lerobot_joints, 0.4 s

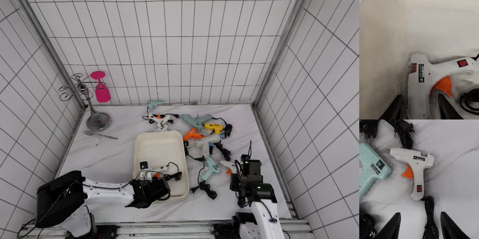R joints -5 38 30 -51 2 4, 185 -326 90, 50 -8 -87, -16 -99 0, 55. L joints -67 93 40 -20 -43 -69, 219 83 32, 71 6 -71, 13 -99 5, 49. Camera -134 -61 891, 65 0 -76, -1 -100 -1
{"right_j1.pos": -4.6, "right_j2.pos": 38.4, "right_j3.pos": 29.5, "right_j4.pos": -50.7, "right_j5.pos": 2.1, "right_j6.pos": 4.2, "right_grip.pos": 58, "left_j1.pos": -66.9, "left_j2.pos": 92.5, "left_j3.pos": 39.8, "left_j4.pos": -19.5, "left_j5.pos": -42.7, "left_j6.pos": -68.9, "left_grip.pos": 52}

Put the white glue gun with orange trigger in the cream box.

{"right_j1.pos": -4.6, "right_j2.pos": 38.4, "right_j3.pos": 29.5, "right_j4.pos": -50.7, "right_j5.pos": 2.1, "right_j6.pos": 4.2, "right_grip.pos": 59, "left_j1.pos": -67.0, "left_j2.pos": 86.7, "left_j3.pos": 45.4, "left_j4.pos": -31.3, "left_j5.pos": -42.2, "left_j6.pos": -69.0, "left_grip.pos": 54}
